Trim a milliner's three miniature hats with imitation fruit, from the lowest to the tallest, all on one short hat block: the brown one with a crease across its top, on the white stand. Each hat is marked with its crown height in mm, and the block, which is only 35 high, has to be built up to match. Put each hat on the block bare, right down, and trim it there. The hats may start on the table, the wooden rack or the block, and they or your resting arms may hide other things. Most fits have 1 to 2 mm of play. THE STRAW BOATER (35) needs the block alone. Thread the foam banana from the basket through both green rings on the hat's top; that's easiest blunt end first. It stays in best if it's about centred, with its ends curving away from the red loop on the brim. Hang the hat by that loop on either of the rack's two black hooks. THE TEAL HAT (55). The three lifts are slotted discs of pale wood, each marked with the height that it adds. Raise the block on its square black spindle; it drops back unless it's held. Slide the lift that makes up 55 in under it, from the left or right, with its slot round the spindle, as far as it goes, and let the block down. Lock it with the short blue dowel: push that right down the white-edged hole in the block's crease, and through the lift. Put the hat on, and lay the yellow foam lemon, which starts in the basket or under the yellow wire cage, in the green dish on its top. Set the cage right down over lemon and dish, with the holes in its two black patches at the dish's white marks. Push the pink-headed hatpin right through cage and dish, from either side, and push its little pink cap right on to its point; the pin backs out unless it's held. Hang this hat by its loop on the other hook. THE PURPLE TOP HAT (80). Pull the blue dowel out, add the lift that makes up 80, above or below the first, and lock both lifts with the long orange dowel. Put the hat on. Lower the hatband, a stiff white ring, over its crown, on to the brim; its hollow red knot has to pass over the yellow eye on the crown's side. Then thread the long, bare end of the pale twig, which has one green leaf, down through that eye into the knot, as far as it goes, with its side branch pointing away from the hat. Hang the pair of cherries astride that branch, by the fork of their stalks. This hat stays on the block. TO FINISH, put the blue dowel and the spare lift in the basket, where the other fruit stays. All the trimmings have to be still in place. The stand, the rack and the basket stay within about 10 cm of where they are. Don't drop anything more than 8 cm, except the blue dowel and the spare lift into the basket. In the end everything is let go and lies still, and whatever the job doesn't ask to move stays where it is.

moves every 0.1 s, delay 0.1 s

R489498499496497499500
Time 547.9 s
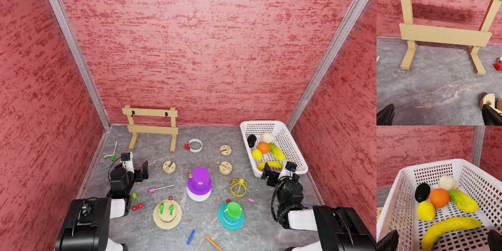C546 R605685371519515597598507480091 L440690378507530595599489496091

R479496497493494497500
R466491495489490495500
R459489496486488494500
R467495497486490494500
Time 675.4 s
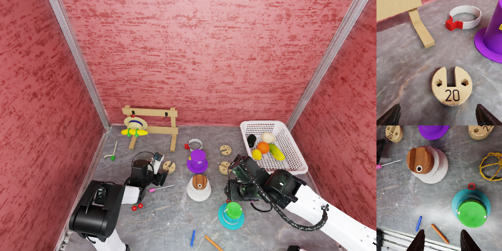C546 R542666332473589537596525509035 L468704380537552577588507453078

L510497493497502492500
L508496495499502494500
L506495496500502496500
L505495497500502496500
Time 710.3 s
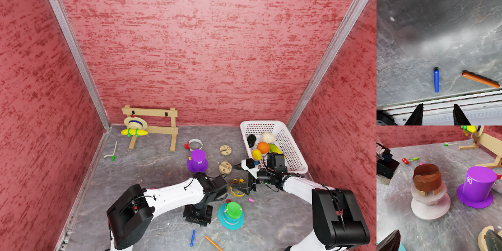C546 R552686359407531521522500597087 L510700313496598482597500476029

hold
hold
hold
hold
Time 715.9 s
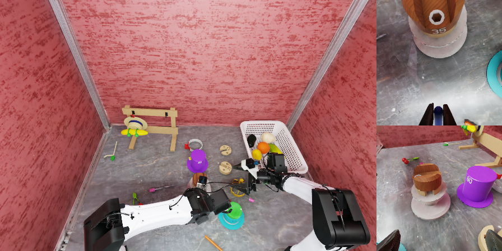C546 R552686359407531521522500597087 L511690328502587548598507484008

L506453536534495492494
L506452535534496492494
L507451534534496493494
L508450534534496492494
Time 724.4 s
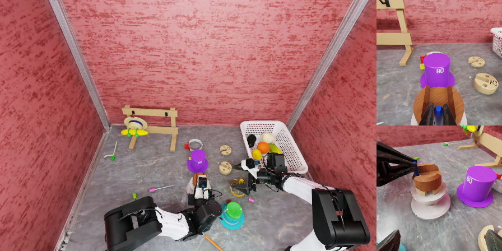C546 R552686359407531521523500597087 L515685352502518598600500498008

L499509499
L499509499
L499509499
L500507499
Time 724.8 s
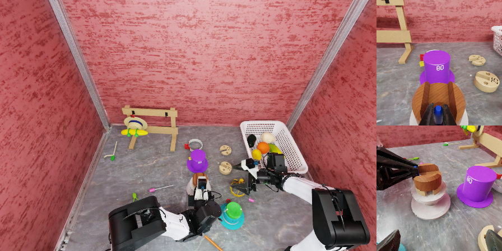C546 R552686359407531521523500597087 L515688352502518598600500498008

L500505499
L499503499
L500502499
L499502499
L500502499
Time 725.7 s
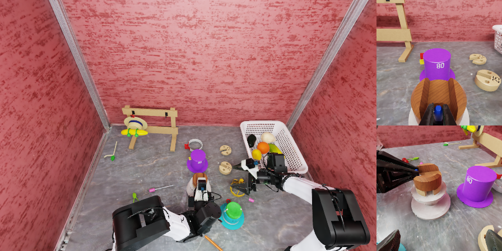C546 R552686359407531521523500597087 L515689352501518598600500499008

L499500499501500501510
L500500499501500501507
L500499501
L501498502
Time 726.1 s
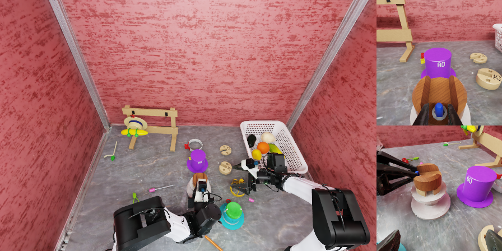C546 R552686359407531521523500597087 L514690351501517599600502499017

L501498502
L501498502
L501498502
L501499501
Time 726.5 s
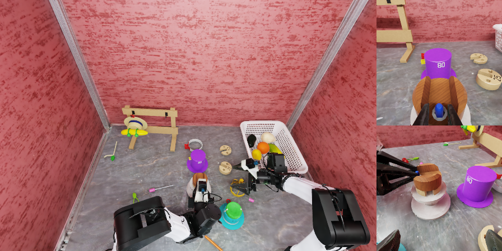C546 R552686359407531521523500597087 L514690351501517599600502499017

L502499501
hold
hold
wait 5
R500501494498500495500 L501495491
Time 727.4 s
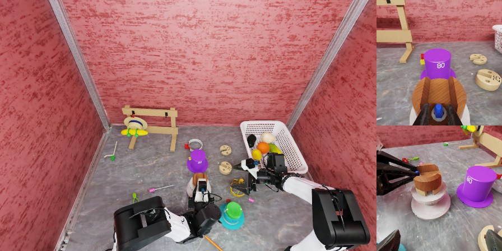C546 R552686359407531521523501597087 L515690351501516599600501499017

R500502488497500490500 L500490482
R500502479495500482500 L497486473
R500498474496500477500 L494481466500500499500
R501497471495500474500 L482486465499500499500
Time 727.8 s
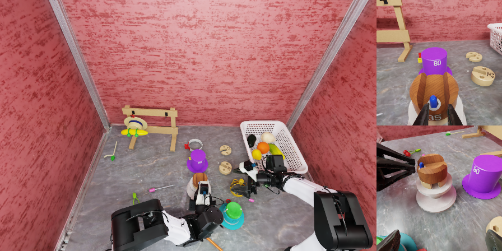C546 R551688355411541519523504597087 L516688347504517598600501496017

R503501469493501472500 L471495467498501501500
R505505470492502472500 L462503467497502503500
R506506472492502474500 L460505467497503503500
R508504477494502478500 L464504470498503502500
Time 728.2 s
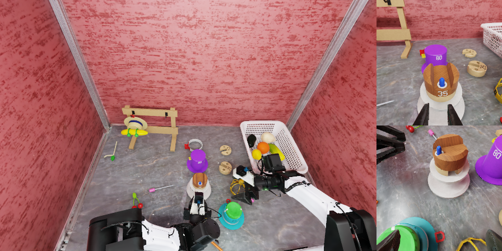C546 R550688345423562515522504597087 L511685336509519598600500491017

R508504477494503476500 L467504473498502502500
R508503475494503475500 L468505476498502502500
R506500481496503480500 L474504483
R509502483497504481500 L480503491
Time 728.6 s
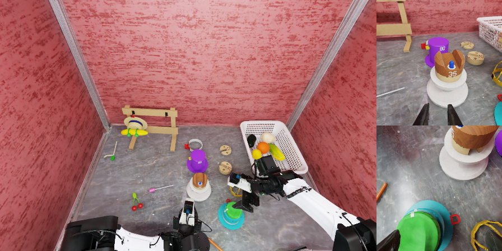C546 R550690336441580509521505598087 L502686327516523596599499484017

R510505485498504482500 L487503497501497503500
R508504485498503483500 L489502498501497503500
R507502489499503487500 L490501498502498502500
R507501492500503489500 L491500498502498501500
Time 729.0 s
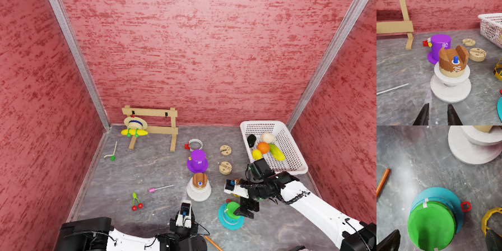C546 R552693332453588506523505597087 L501686327515524596599501484017

R506501495502502491500 L493499499
R505500495502501493500 L495498500
R505501495502501493500 L497498500
R505503494501501493500
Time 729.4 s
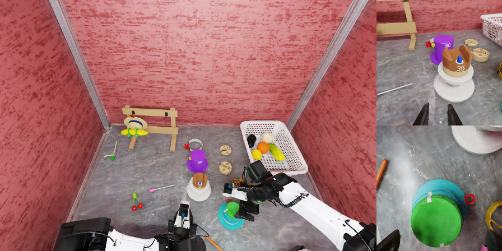C546 R553694330461592507523503597087 L499686326513522597599502486017

R505505492501501493500
R505503494501501495500
R504501496501502497500
R503498498
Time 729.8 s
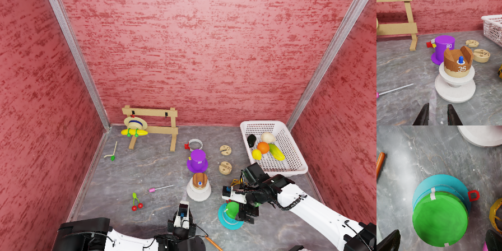C546 R553696328466594506523502597087 L499686326513522597599502486017

R502498498
R502498498
R501498498
R501498499
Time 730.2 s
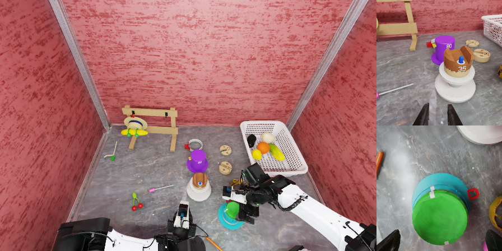C546 R554696328467594507524501597087 L499686326513522597599502486017

hold
hold
hold
hold
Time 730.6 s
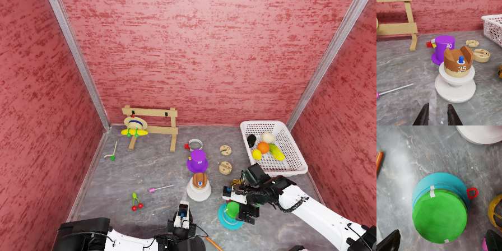C546 R554695328467594508525500597087 L499686326513522597599502486017

hold
R497512500
R494521500500499499500
R494521501
R492519506
R492517509
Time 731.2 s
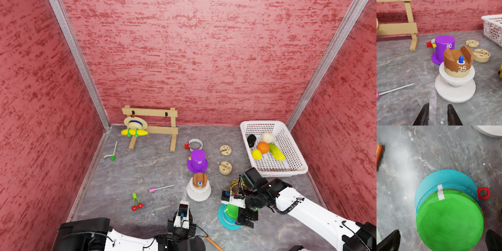C546 R553700326469595505524502597087 L499686326513522597599502486017

R492517508
R493515507
R494512507
R495509507
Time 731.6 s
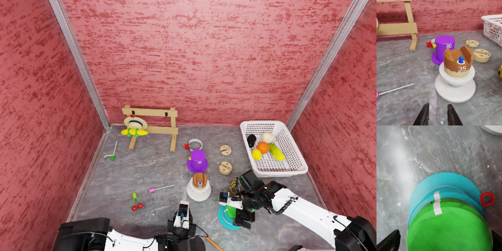C546 R552705326469595506524502597087 L499686326513522597599502486017

R495509506
R495509505
R495511504
R496511504
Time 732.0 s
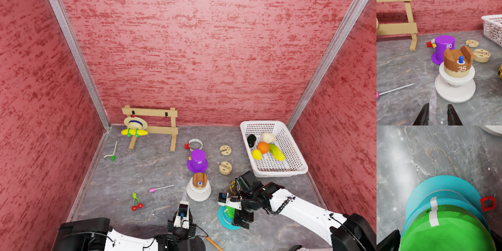C546 R551707327468595507524501597087 L499686326513522597599502486017

R496508504
R497505504
R497503504
R498503504
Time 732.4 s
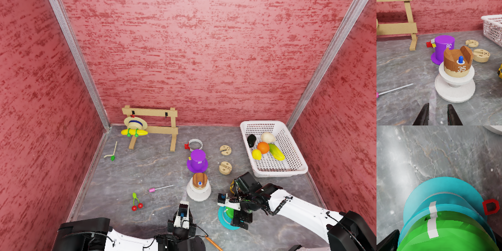C546 R551709327468595507524501597087 L499686326513522597599501486017

R498504503
R498504503
R499503502
R499501502
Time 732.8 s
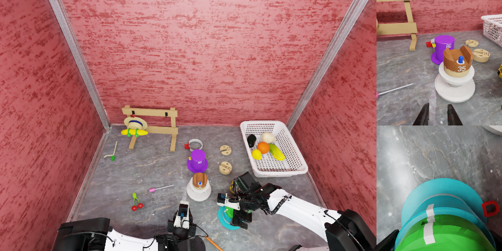C546 R551710328468595507524501597087 L499686326513522597599501486017

hold
hold
hold
hold
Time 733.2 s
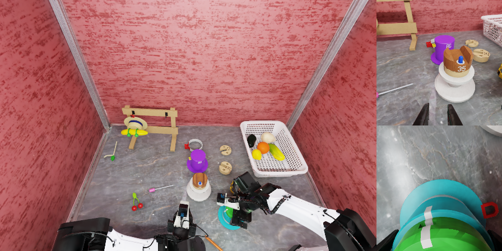C546 R550710328468594507524501597087 L499686326513522597599501486017

R500500500501500500476
R500500500501500500476
R500500500501500500486
R500500500500500500488
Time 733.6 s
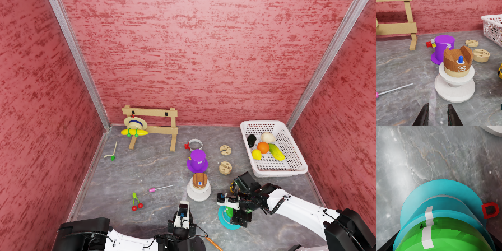C546 R550710328468594508524500597077 L499686326513522597599501486017

R500500500500500500488
R500500500500500500488
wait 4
R500487499
R500474499
R497456505
R492441513
R486435523
R485436526499501500490
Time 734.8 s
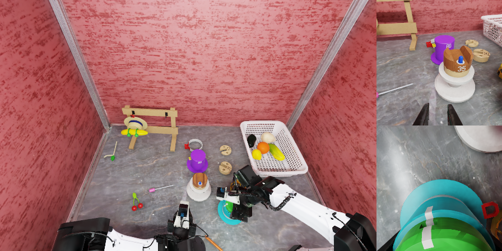C546 R548698332467594510524498597077 L499686326513522597599501486017

R483443528496502498490
R482449528495502498490
R479462524494502498490
R477473519494502498490
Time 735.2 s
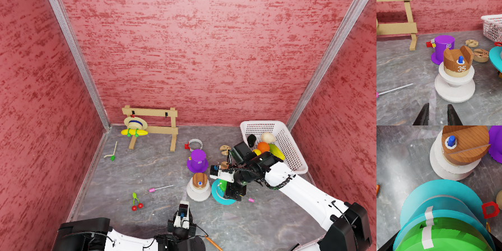C546 R540679344466593512525497597077 L499686326513522597599501486017

R474482516494502498490
R483489509495502498490
R480495511497502499490
R478498511498502499490
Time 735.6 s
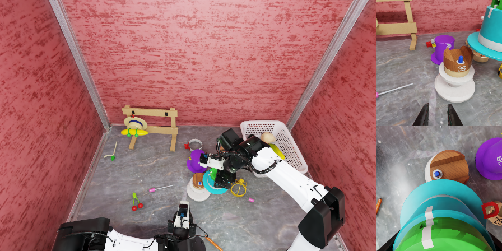C546 R532674351467594509526500597077 L499686326513522597599501486017

R473500514
R474500515499502500490
R484498510
R487498509
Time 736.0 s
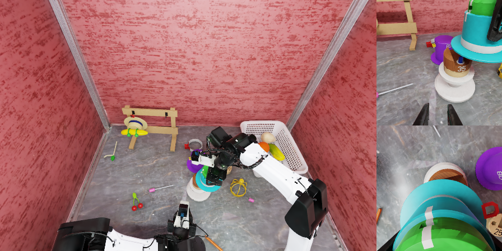C546 R524675355468595508526501597077 L499686326513522597599501486017

R489498507
R488499507
R489500506
R490499506
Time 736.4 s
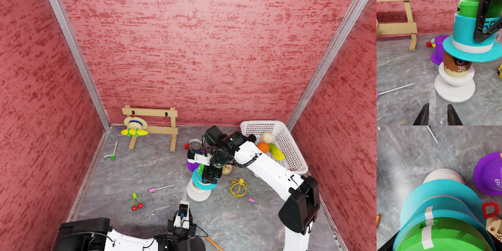C546 R520676356469595508527501596077 L499686326513522597599501486017

R490498506500502501490
R490498507
R491498506
R493497506
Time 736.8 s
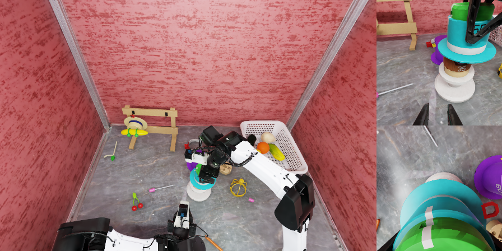C546 R518677357469595508528501596077 L499686326513522597599501486017

R495496505
R497496503
R498496503
R498496503
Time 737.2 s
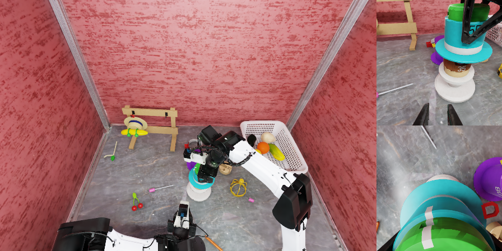C546 R517678358469595508528502596077 L499686326513522597599501486017

R498496503
R498497502
R499498501
hold
